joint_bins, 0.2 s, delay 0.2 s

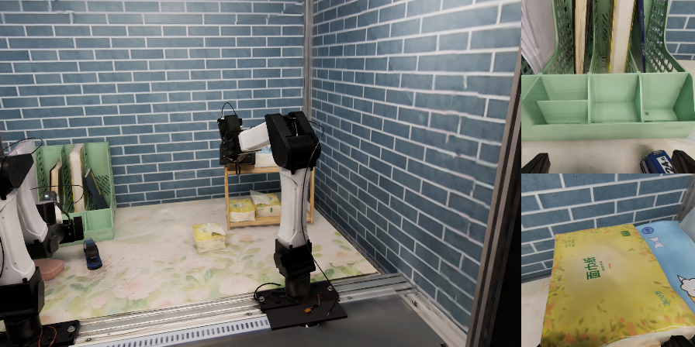R joints 18 88 67 -4 31 14, 466 -250 255, 89 -26 -37, -28 -96 -1, 70. L joints -1 87 13 62 -5 -2, 367 314 105, 97 7 -22, 8 -100 1, 93. Camera -765 -41 581, 93 -21 -30, -23 -97 -1

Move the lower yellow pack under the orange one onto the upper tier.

128 128 128 128 128 128 131 128 128 128 128 128 128 255
